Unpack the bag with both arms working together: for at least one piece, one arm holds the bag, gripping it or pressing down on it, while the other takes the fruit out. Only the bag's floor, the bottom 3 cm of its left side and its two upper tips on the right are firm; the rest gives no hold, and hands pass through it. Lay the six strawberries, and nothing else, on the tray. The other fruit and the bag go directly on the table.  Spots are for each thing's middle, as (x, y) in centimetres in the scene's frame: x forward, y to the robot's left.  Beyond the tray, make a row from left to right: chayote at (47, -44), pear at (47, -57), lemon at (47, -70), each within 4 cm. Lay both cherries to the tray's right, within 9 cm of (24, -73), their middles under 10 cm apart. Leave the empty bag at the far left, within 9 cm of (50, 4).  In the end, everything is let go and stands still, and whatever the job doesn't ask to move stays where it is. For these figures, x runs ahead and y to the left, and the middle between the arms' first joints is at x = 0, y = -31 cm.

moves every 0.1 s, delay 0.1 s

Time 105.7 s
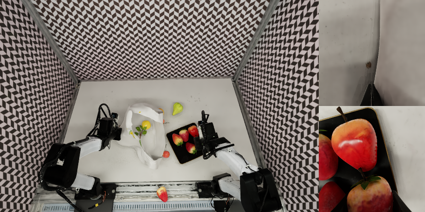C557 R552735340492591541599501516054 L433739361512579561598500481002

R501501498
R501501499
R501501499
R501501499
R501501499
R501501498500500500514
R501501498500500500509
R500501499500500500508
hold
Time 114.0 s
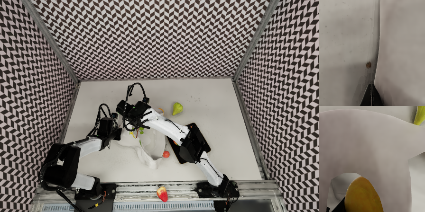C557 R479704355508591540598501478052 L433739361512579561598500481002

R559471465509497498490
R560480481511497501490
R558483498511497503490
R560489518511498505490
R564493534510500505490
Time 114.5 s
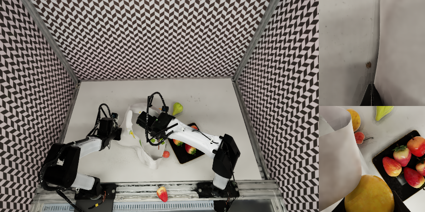C557 R507703343512590542598496482052 L433739361512579561598500481002

R563500545508499505490
R557505549506498505490
R551507552504496506490
R548506554504494506490
R547502555505493507490
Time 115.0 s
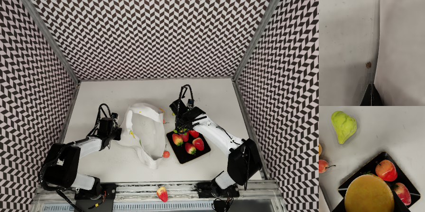C557 R538710360514590541596497473052 L433739361512579561598500481002

R548503556505493506490
R549505556503492505490
R549505556503492504490
R550497560505491503490
R551492563507491502490
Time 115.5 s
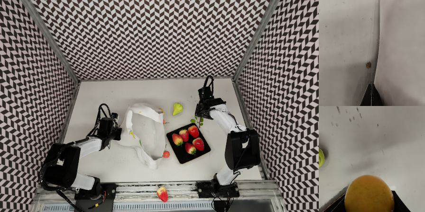C557 R563719379510593536596500472052 L433739361512579561598500481002

R553491563506491501490
R555494561505491500490
R547500551504491500490
R540505541503491500490
R521513526502492501490
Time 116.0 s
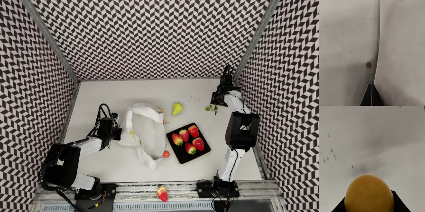C557 R586722398510592538597500476052 L433739361512579561598500481002

R509518519503494501490
R500520513504495501490
R498520513506497501490
R498518512505498500490
R499513513506498500490
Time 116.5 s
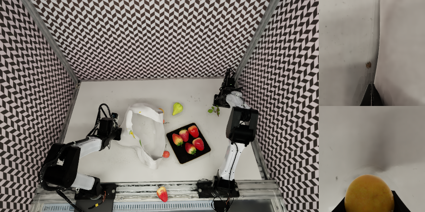C557 R590735400507593535598500480052 L433739361512579561598500481002

R499505514506498500490
R498500513506499500490
R498496513506499500490
R498495511505499501490
R498495509504499501490
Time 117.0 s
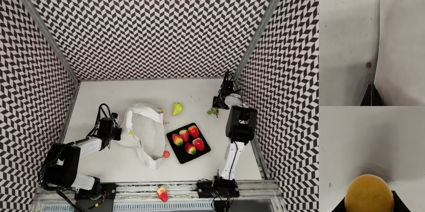C557 R590738402508593537598500481052 L433739361512579561598500481002

R498495508504499501490
R498495508504499501490
R498495508504499501490
R498495507503499501490
R498496505
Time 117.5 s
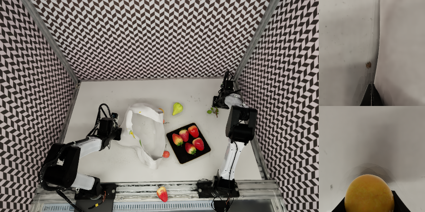C557 R590737403507592539598501481052 L433739361512579561598500481002

R499496504
R500497503
R500497503
R501497503
R500497503
R501497502
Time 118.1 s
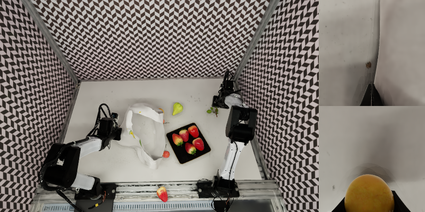C557 R590737403506592539598501482052 L433739361512579561598500481002

hold
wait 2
R500506500
R500512500
R500514500
R500514499
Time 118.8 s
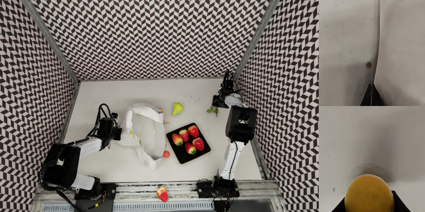C557 R590738404506591540598501482052 L433739361512579561598500481002

R500511497500500500516
R500508496499500500516
R499508495499500500514
R499507495
R499507494
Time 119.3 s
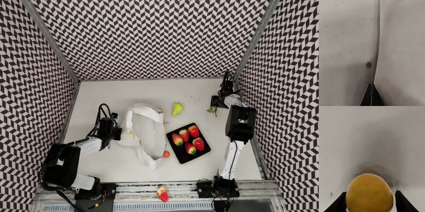C557 R590739405506591542598501482066 L433739361512579561598500481002

R499507493
R499495494499500500500 L499497501
R500481497502500499500 L497495502
R500461495 L489490507
R499443492 L482485512500499500500
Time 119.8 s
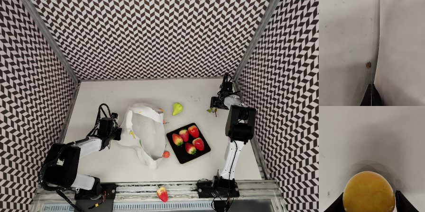C557 R590740404506592540598501482066 L432739361512579561598500481002

R497431487 L468486522500498500500
R496427486504500499500 L460488528500498500500
R488437472502498498500 L454492533500498500500
R482449458498496497500 L454497534500499499500
R472465439495493496500 L455498534500500499500
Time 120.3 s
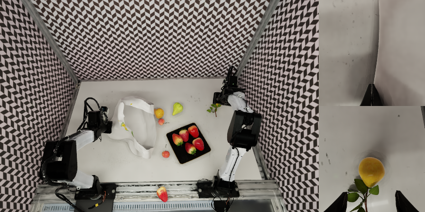C557 R587720397506590543599501483066 L414736372506579560599501489001

R464477427492491495500 L455497535501500499500
R461485420491491495500 L454496536501500500500
R462487422492491495500 L453496536501500500500
R461489424493491495500 L453496536501500499500
R460491425493491495500 L452497536501499499500
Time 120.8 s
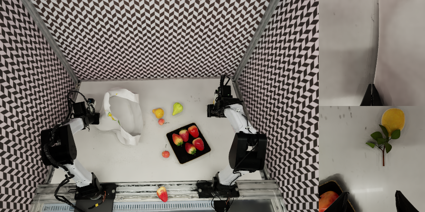C557 R571715368504594534600496498066 L393736386503580560600501494001

R456493426492491496500 L452497535501499499500
R456496427492493497500 L452498535501498499500
R455500428491494498500 L457500531
R455503428490496498500 L462503528501499499500
R455507429489497498500 L473507519
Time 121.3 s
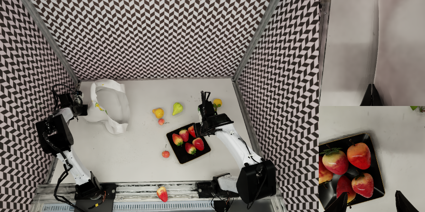C557 R550714344501596528598494517066 L375735398501579561600501498001

R456510430488498497500 L481510514
R459509430489499497500 L488510508
R460507432491499497500 L490509506
R461506433492500497500 L492507504
R462507434492500497500 L493506503
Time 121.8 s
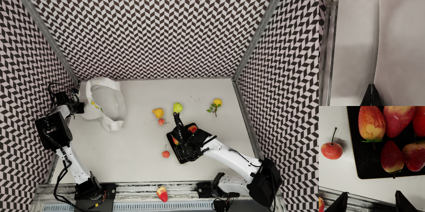C557 R526717316497599515593497536066 L370737402503579561600499497001

R461507434492501497500 L493505502
R458503436493501498500 L493505502
R454498438494500500500 L493505502
R453497438494500501500 L493505501
R460496447494500501500 L494503500
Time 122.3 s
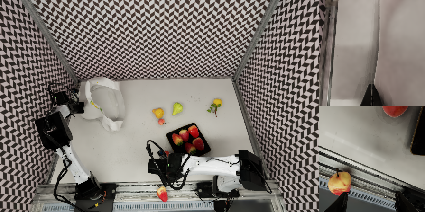C557 R505722286500600504586498550066 L369738403503579561600498497001

R466495456495501501500 L495502500
R481494475497503501500 L496501499
R493493488499504501500 L497501499
R501494498500504500500 L498501499
R502493500500504500500 L498501500
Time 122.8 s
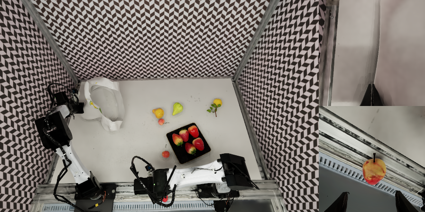C557 R497722274499600499586501552066 L369739403503579561600499497001

R502493500
R502494501
R502494501
R503494501
R503495501
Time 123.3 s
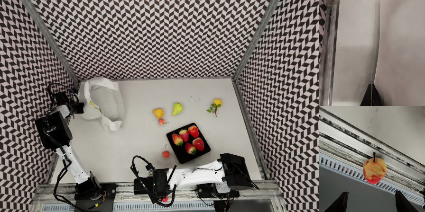C557 R497722274499600499587501549066 L368739403502579561600499497001

R502496501
R501497501
R500498501
hold
hold
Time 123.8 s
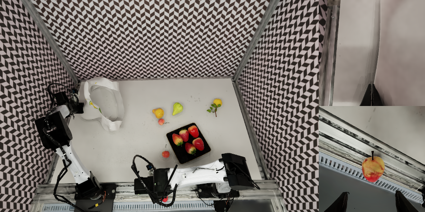C557 R497721274499600499587501549066 L368739403502579561600500497001

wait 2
R501513500505503504500
R503526500508507508500
R503541500509508509500
R498549502508508510500
R489542504506506509500
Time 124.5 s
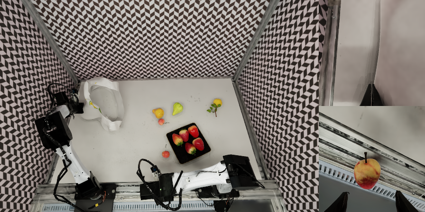C557 R501730274495600506589502545066 L368739403502579561600500497002

R486534503504504508500
R486524502502503506500
R491521501502502503500
R496516501
R499513501
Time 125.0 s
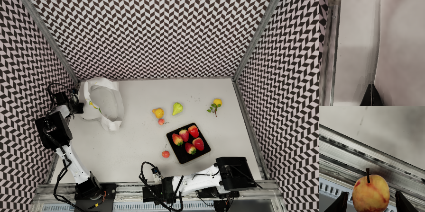C557 R497737275488599509591507542066 L368739403501579561600500498002

R502512501
R504511501
R504511501
R505512501
R505510500
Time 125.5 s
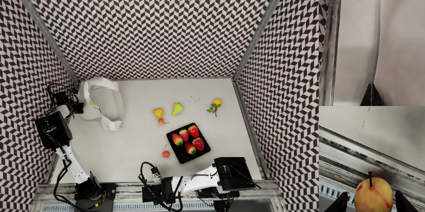C557 R497739275488599509591507541066 L368739403501579561600500498002

R503506500
hold
hold
hold
hold
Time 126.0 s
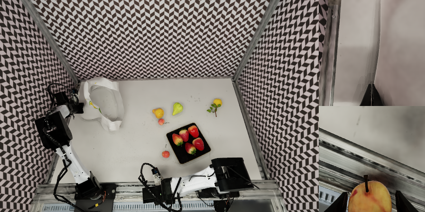C557 R498740275489599510591506541066 L368739403501579561600500498002

hold
R501500500499500500460 L501499500500500500490
R501500500500500500460
R501500500500499500460
R500499500499500500460
R500499500500500500460
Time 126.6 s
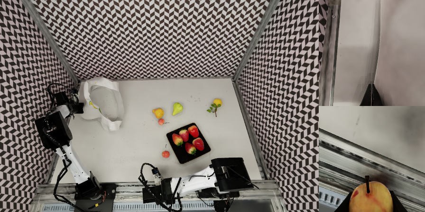C557 R498740275489599510591506541047 L368739403501579561600500498002

R500499500500500500460
R499491499499500502490 L501499500500500500531
R498483499 L501499500500500500531
R500466498499500503490 L504498501501501497520
R500451498499500503490 L507496503503502495500
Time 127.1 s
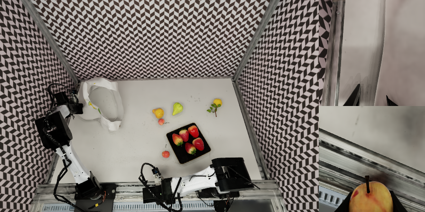C557 R499739275490599510591505541047 L366740402496581559600505500031

R502448501499500504490 L508491502503502495500
R507454504 L507486500503502495500
R520470520502500500490 L506469491503501496500
R527479534503501500490 L505452483503501497500
R533485552505501502490 L503439466504500498500
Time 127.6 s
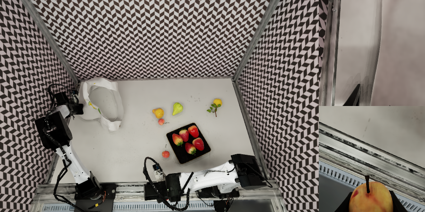C557 R500723279483598510591511540047 L367739399500582557600502499031

R540491563506500502490 L501432454505501498500
R541493567506498501490 L502444449504501498500
R540492567506496500490 L504459452503502498500
R537492564505494500490 L508479469501503497500
R535493561504492500490 L510489484501503497500
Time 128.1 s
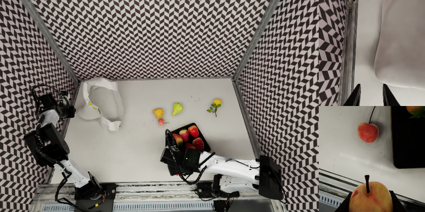C557 R515721305484597518595510530047 L365720384497580560600503501031

R528493549503491501490 L509493495502503497500
R519493539503489503490 L508492497503502498500
R505492522503489504490 L507491498503502498500
R495492511503490505490 L506489499503502498500
R490492505502492505490 L504488500504501499500
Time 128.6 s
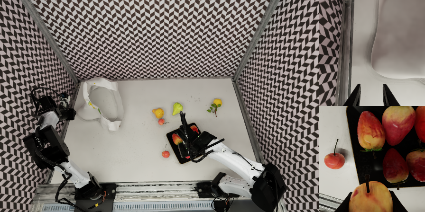C557 R528720323486597520595507531047 L367721381500581559600501499031

R490492504502495505490 L502490501503501499500
R491493504502496504490 L501494500
R492493504502497504490
R493493504502498504490
R494493504502499503490
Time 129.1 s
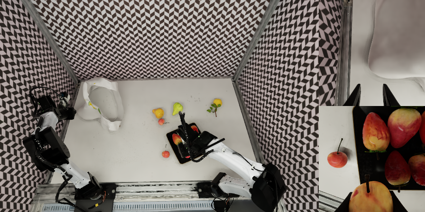C557 R527720323483596520593509536047 L368718381501579561600500498031

R496495503
R498497502
hold
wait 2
R498510502496494496490
R496522504492489492490
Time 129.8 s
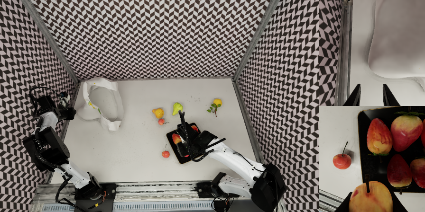C557 R526719324481596521592510537047 L368718381501579561600500498031

R494537504491488490490
R495548503492489492490
R496541501495492496490
R499536499497495498490
R500525499498498499490
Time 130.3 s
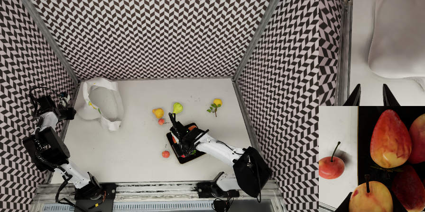C557 R523732326488599511588506548047 L368718381501579561600500498031

R501519498
R503514497
R505513495498500498490
R507512493497500497490
R508512492496500496490
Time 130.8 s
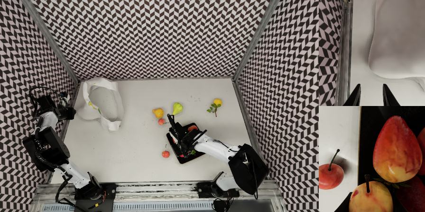C557 R521734327485598513587507548047 L368717381501579561600500498031

R508511492496500496490
R507511492496500496490
R507510493497500497490
R505506495498500498490
R503503497
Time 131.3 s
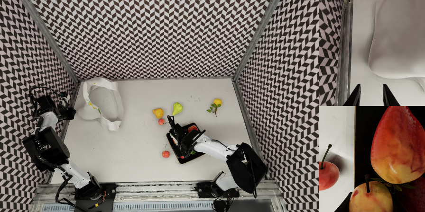C557 R523737325488599510587506548047 L368717381501579561600500498031

hold
hold
R500500500500500500514
R500500500500500500509
R500500500500500500508
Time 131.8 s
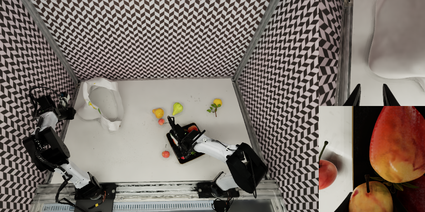C557 R523737325488599510587506548052 L368717381501579561600500498031

hold
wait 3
R500493501
R500486501502500501500
R501471500
R501456501
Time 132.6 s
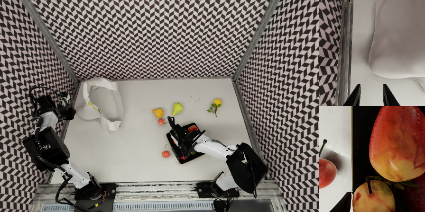C557 R524736324489599509587505548056 L368717381501579561600500498031

R498451501502499501500
R497456498500498499500
R488475492498495496500
R478487489499493495500
R466495488501488494500
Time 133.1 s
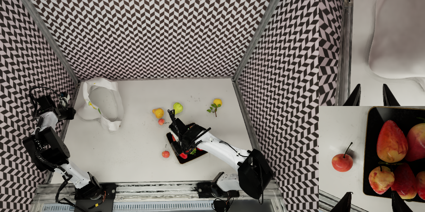C557 R520722325487599511586506551056 L368717381501579561600500498031

R462496490502486493500
R463493494504487494500
R466492496505489495500
R480493499504494497500
R491494501503498498500
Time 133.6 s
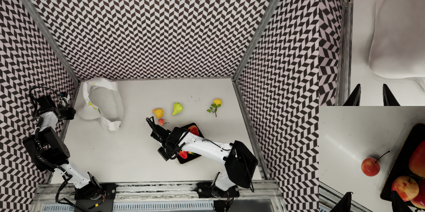C557 R505722320492599510574499568056 L368717381501579561600500498031

R499495503
R499495503
R498494502
R498495502
R498496502
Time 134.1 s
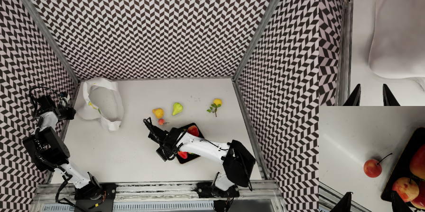C557 R504722321493599512573497569056 L368717381501579561600500498031

R499498500
hold
hold
hold
hold
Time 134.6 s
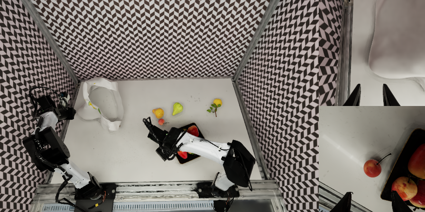C557 R504721321493599512573496568056 L368717381501579561600500498031

hold
R500513501500500500495
R500526502500500500495
R501542503
R502551504
R499543506
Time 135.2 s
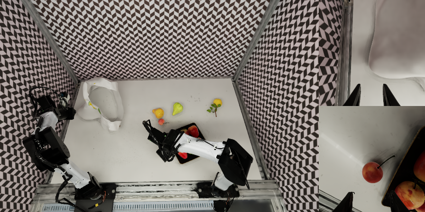C557 R505731320496599511573495568051 L368717381501579561600500498031

R496532507502500503500
R495519508503500504500
R497514507502500504500
R500510504
R502508503
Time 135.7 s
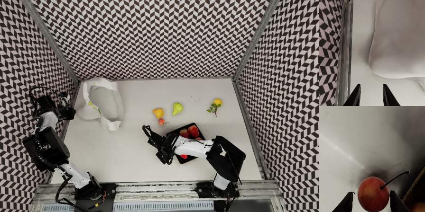C557 R503739321494599512573496568051 L368717381501579561600500498031

R504506501
R505506501
R506506500
R506506500
R505505499
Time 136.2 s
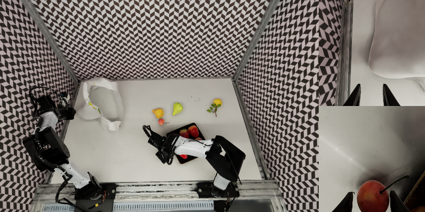C557 R503740322493599513574496568051 L368717381501579561600500498032

R502503500
hold
hold
hold
hold
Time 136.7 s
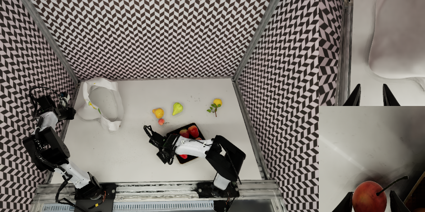C557 R504740322493599513573496568051 L368717381501579561600500498032

hold
R500500499500500499460
R500500499500500499460
R500499499500500500460
R500499499500500500460
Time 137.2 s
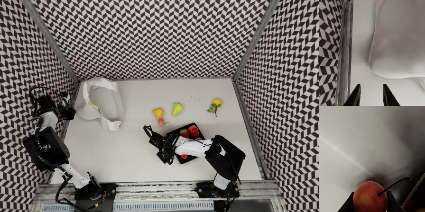C557 R504741322494599513573496568041 L368717381501579561600500498032

R500499499500500500460
R499490499
R499481500501500502490
R498463499502500503490
R497447499502500504490
R503442502503501504490
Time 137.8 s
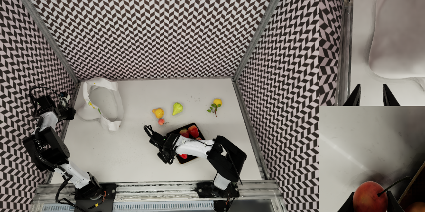C557 R505735322494599512573496568041 L368717381501579561600500498032

R512449502502501503490
R538462505500503501490
R558469509500503499490
R574474515500504499490
R580481513500503498490
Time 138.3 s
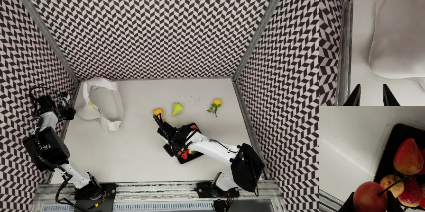C557 R515720326491598516577497564041 L368717381501579561600500498032

R582490511499503497490
R580497509498503497490
R578504509497504498490
R576509509497505498490
R574507510499503499490
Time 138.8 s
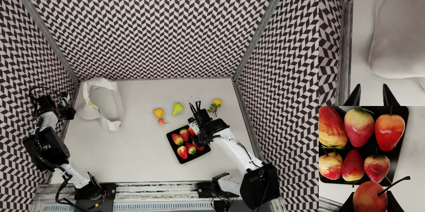C557 R554719334498599514589495546041 L368717381501579561600500498032

R572503513500501500490
R571500518502499501490
R571497523503498501490
R562497527505496501490
R554499527506495500490
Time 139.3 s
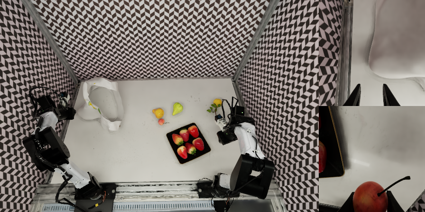C557 R587722338500600510594497534041 L368717381501579561600500498032

R533512520505493500490
R518521514505494500490
R506526511505495500490
R501530508504496501490
R502525507504498501490
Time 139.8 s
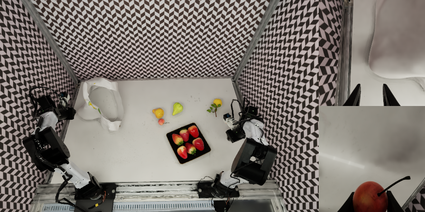C557 R595731342499599510592497539041 L368717381501579561600500498032

R502519508504499500490
R502511509505499500490
R502507508504499500490
R500504506503499500490
R500502504
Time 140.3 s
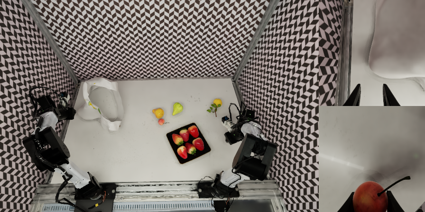C557 R596737343500599512592495539041 L368717381501579561600500498032

R499501502
R498500502
R498501501
R498500501
R498500501
R498500501
